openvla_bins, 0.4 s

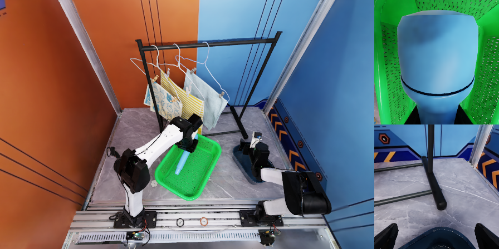R 374 101 917, 13 -51 85, 99 10 -9, 93. L 7 132 825, 11 52 85, 90 31 -31, 36. Camera 877, 0 -64 -77

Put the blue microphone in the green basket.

128 128 128 128 128 128 255 146 154 145 118 128 140 68
